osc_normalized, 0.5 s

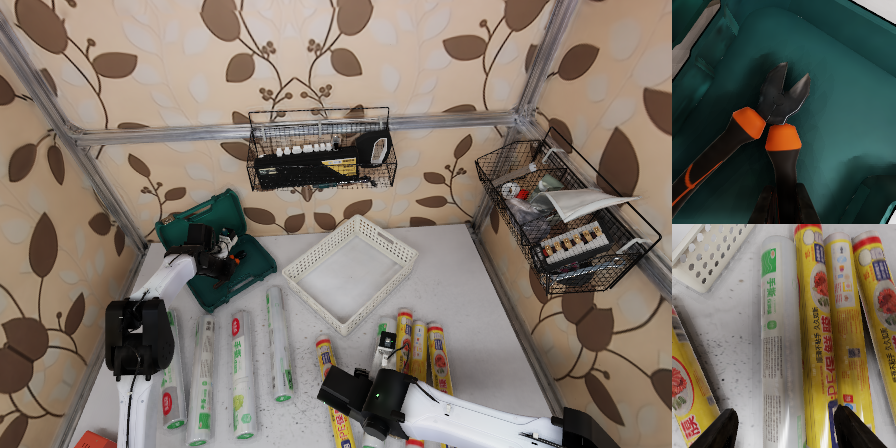R 200 -152 119, 54 -19 -82, -31 -95 1, 65. L 598 248 27, 47 -20 -86, -38 -92 1, 14. Camera -55 -57 869, 70 -3 -72, -7 -100 -2

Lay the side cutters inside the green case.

[0.000, 0.000, 0.000, 0.000, 0.000, 0.000, -0.43, -0.003, 0.000, 0.004, 0.000, 0.000, 0.000, 1.00]
